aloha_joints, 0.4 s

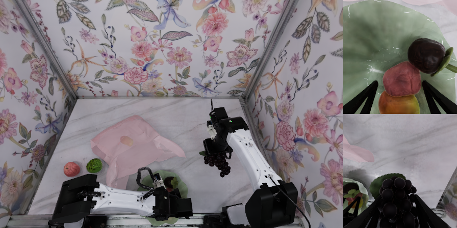R joints 11 80 73 -75 1 0, 255 -255 170, 15 1 -99, 18 -98 1, 62. L joints -87 108 72 -50 -25 -106, 93 -44 48, 44 -4 -90, 31 -93 19, 89. Camera -127 -62 884, 64 -1 -77, 0 -100 1
[-1.516, 1.892, 1.265, -0.870, -0.444, -1.855, 0.95, 0.190, 1.393, 1.273, -1.305, 0.018, 0.001, 0.66]

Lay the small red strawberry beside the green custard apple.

[-1.500, 1.921, 1.246, -0.810, -0.449, -1.815, 0.96, 0.190, 1.394, 1.273, -1.305, 0.018, 0.001, 0.55]
